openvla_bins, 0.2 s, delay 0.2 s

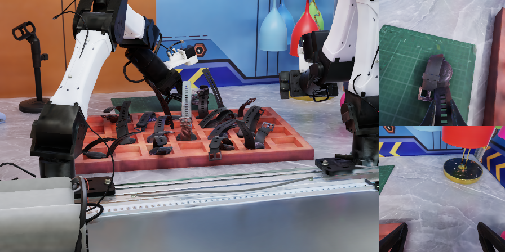R 289 -96 1590, -5 10 99, 100 -6 6, 96. L -22 -77 1655, 61 61 50, 44 26 -86, 20. Camera 471, 0 -95 -30

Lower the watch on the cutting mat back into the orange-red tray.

128 128 128 128 128 128 255 128 106 118 130 127 126 37
